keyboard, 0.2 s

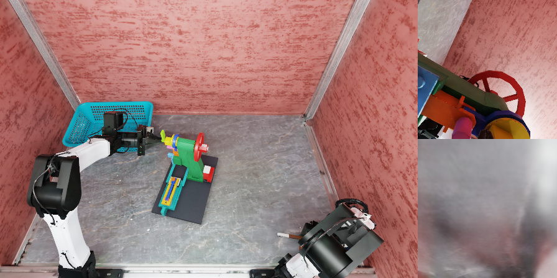R 335 867 237, -36 93 7, -19 0 -98, 49. L -166 693 552, 98 16 9, 10 -88 47, 0. Camera 882, 1 78 63, 100 -1 0

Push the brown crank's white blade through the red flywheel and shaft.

R> x43 L> a2 f1 s3
